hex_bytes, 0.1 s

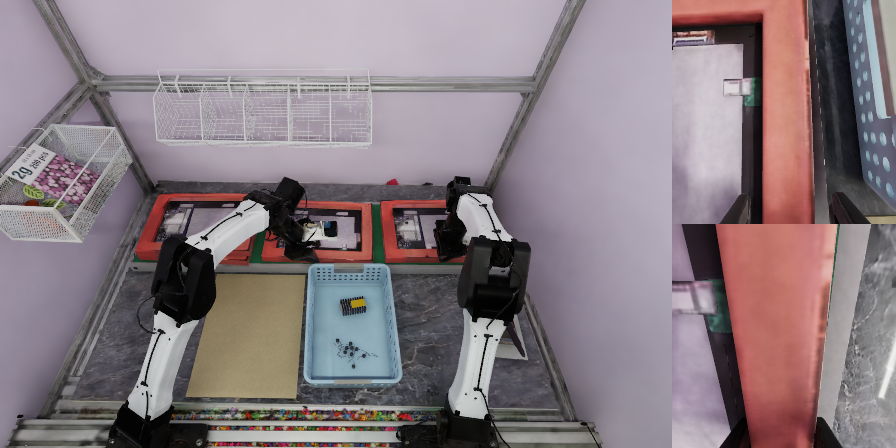R 303 814 554, 1 100 7, 0 7 -100, 31. L -49 802 550, 54 84 3, -6 7 -100, 48. Camera 873, 1 78 63, 100 -1 0

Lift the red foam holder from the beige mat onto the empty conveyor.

7EB7F17F48167EA7FDFFF7FB80180B8008008007C8
